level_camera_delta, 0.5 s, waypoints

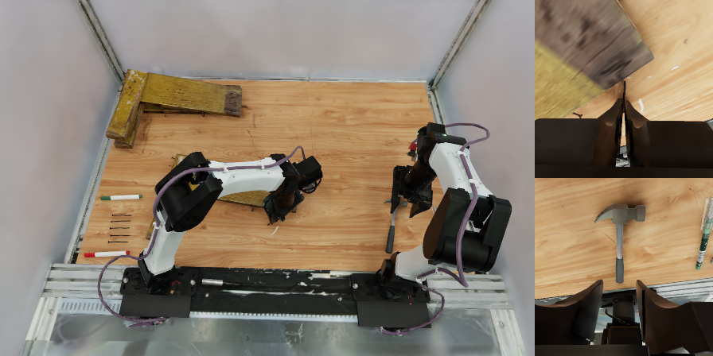R 364 850 366, -1 100 -2, 96 0 -28, 45. L 14 918 367, 3 100 4, 67 1 -74, 2. Camera 934, -1 88 48, 100 1 0

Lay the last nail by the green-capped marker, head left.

R500500500500500500501 L417437492501513499498
